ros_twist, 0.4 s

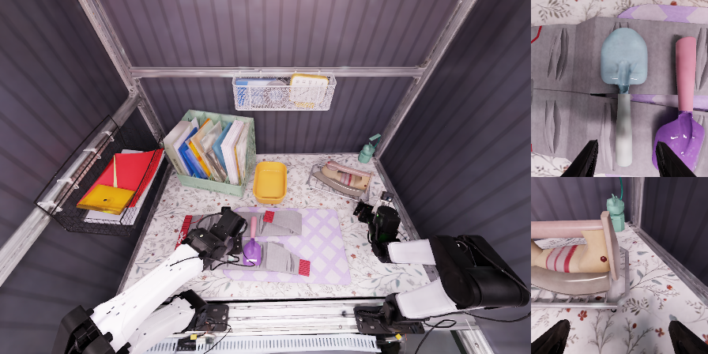R 378 -350 93, 88 -30 -36, -34 -94 -5, 87. L 216 213 110, 42 1 -91, 2 -100 0, 51. Camera -44 80 798, 63 1 -78, 1 -100 0

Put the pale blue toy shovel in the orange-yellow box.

right_twist: {linear: {x: 0.000, y: 0.000, z: 0.000}, angular: {x: 0.00, y: 0.00, z: 0.00}}
right_gripper: {position: 0.087}
left_twist: {linear: {x: 0.039, y: -0.004, z: -0.092}, angular: {x: 0.02, y: 0.01, z: 0.03}}
left_gripper: {position: 0.050}
